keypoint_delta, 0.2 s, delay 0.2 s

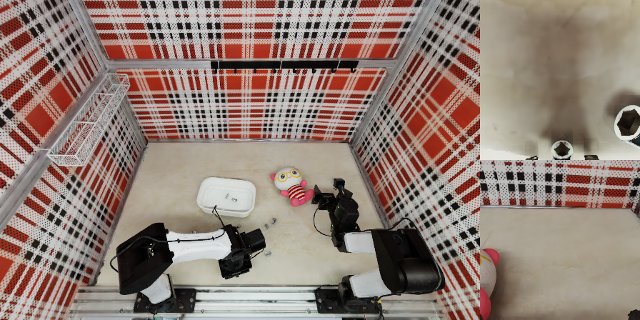R 358 770 492, 7 22 97, 100 -4 -6, 87. L -15 866 200, 4 99 -12, 96 0 29, 26. Camera 886, 0 77 64, 100 0 0

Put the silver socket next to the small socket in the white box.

R500500500 L501505500494501499502500501
